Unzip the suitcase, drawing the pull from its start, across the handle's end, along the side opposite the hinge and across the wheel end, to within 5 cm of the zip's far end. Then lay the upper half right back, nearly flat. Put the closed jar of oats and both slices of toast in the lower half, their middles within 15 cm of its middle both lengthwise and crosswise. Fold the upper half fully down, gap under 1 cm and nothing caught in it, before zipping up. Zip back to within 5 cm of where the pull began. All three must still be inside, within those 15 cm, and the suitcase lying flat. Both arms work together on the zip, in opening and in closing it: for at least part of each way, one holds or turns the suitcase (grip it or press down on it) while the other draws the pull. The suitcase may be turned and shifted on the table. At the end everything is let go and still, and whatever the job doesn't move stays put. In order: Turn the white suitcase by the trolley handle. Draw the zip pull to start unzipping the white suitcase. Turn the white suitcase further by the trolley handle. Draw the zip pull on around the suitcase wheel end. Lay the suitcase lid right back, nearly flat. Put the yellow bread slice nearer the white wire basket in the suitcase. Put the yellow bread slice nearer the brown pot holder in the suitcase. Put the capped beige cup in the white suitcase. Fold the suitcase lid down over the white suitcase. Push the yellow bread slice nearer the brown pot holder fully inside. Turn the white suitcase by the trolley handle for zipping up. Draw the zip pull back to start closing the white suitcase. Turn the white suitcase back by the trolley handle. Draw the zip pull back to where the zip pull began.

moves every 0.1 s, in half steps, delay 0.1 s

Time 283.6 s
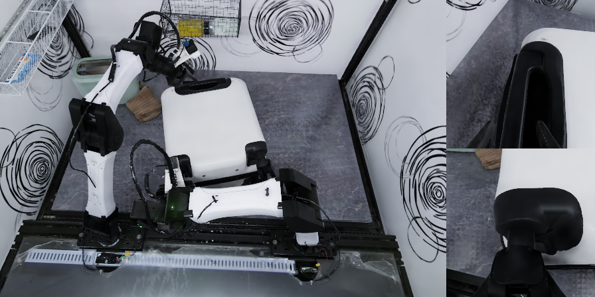C559 R475681325487565575598499518042 L485666418574563523531498405043

L523520513
L513514513
L511510514
L511510512
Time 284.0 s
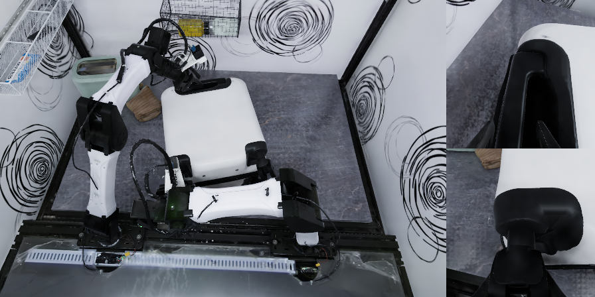C559 R475681325487565575598499518042 L489671419574563522530497405043

L508508508
L508512506
L508514504
L510518504
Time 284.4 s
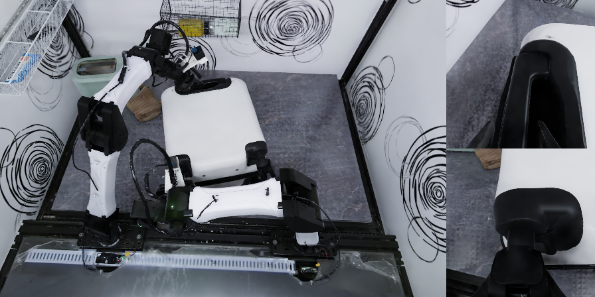C559 R475681325487565575598499518042 L490672420575562523531499405043

L512520503
L510518500
L508518496
L508518494
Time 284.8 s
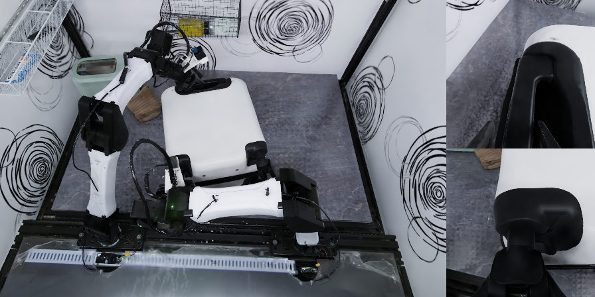C559 R475681325487565575598499518042 L491673421575561525531500405043

L506518494496502504500
L506518494494502504460
L506516492494502504460
R502504498 L504512496496500504470
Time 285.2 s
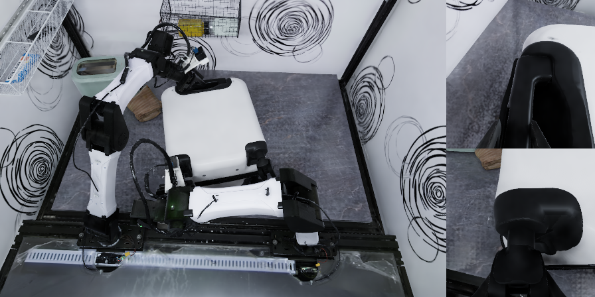C559 R475681325487565575598499518042 L491673421575561524530500405030

R502504498 L502512496496500504470
R502504498 L502512496496500504470
R502504498 L502512496
R502504498 L502512496
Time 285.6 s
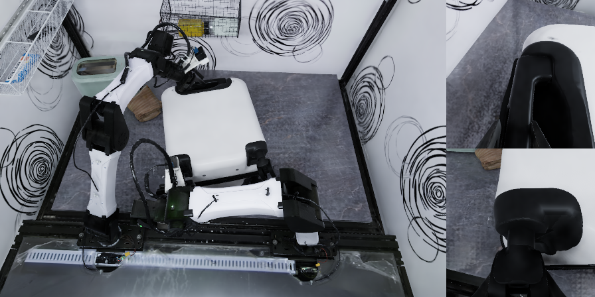C559 R475681325487565575598499518042 L491674421575561524530500405031

R502504498 L502510496
R502504498 L502510496
R502504498 L502508498
R500504498 L502508498
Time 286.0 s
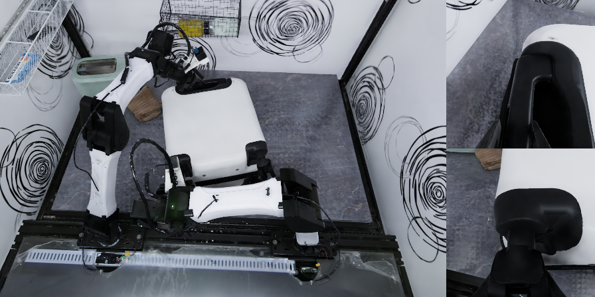C559 R475681325487565575598499518042 L491674421575561524530500405031

R502504498 L502508498
R500504498 L502508498
R500504498 L502508498
R502504498 L502508498
R500504498 L502508498
R500504498 L502508498
R500504498 L502508498
R500504498 L502508498
R504502500500496498500 L498506500498496502504
R508500500500492498500 L494504502498494502500
R512496501500490498500 L490504506498492502500
R516494503500486494500 L486502509498490502500
R516494505500484492500 L482502511498488502500
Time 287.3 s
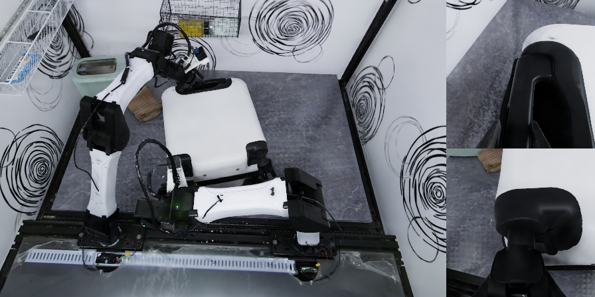C559 R475680325483564575598504518042 L491674421575562524531500405031

R516494507501482488500 L477500513498488502500
R516494507501480488500 L473498513498486500500
R516494507501478486500 L469496516498486500500
R516494509503476488500 L465494516498484500500
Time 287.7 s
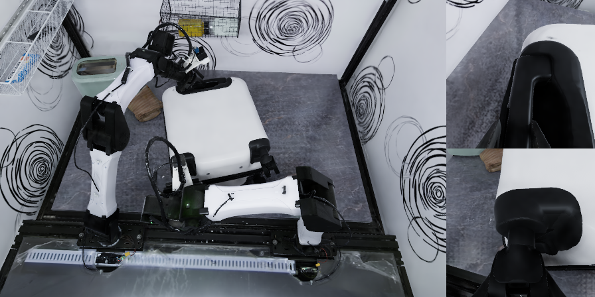C559 R478680326480565574597505522042 L491674422574562526533501405031

R516496507503476488500 L461492518498484500500
R516496509503474488500 L457490518498482500500
R514496509503474488500 L453490518498482500500
R513496511504474490500 L451490518498480500500
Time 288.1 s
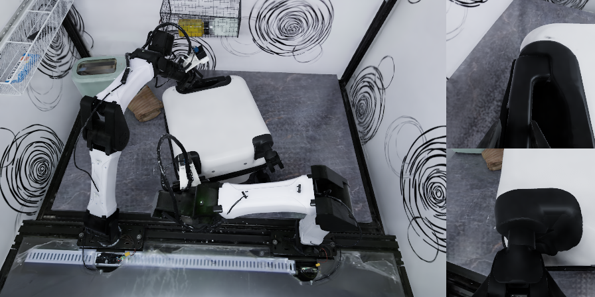C559 R483679327476565572596504528042 L491674423573562528535501406030

R513496511504474490500 L449490518498480500500
R513496511504474490500 L447490517498480500500
R510496510504474492500 L445490517498480500500
R508496510504474492500 L447490515498480500500
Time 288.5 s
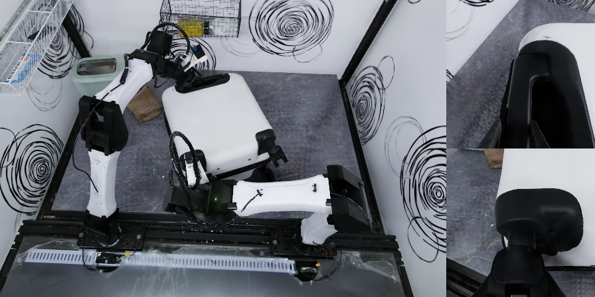C559 R487680328472565570594503534042 L489674425572562531539501408029

R508496510504472492500 L445490515496480502500
R508496510504472492500 L443490513496480502500
R506496510504472492500 L443490513498480502500
R504496510504472492500 L440490511498480502500
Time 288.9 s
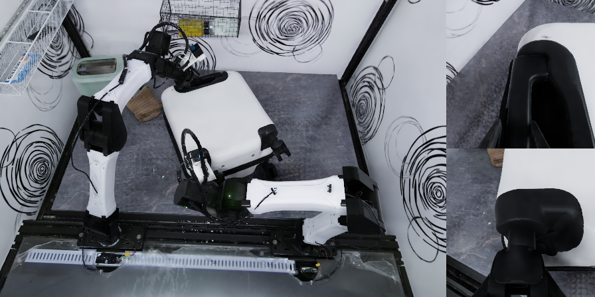C559 R491680330468566568592503539042 L488674426571561534543500410029

R504496510504472494500 L440488511498482502500
R502494510504472496500 L440490511498482502500
R502494510504472496500 L440490511498480502500
R502494510504472496500 L438490511498480502500
